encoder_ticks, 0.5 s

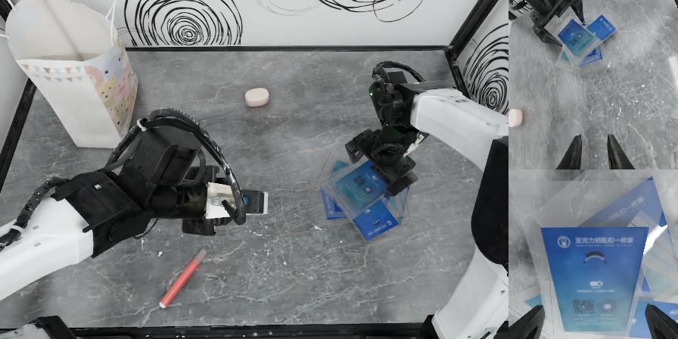R joints 7 113 78 -58 0 61, 347 -261 46, -3 0 -100, -82 -57 3, 92. L joints -43 76 51 -22 20 51, 233 21 169, 25 -68 -69, -93 4 -37, 25. Camera 3 1 721, 47 -1 -88, 0 -100 1
2124,3329,2938,1392,2047,2747,92,1560,2915,2629,1799,2271,2627,25

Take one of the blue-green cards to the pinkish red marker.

2119,3336,2921,1423,2047,2742,92,1560,2915,2629,1799,2271,2627,24
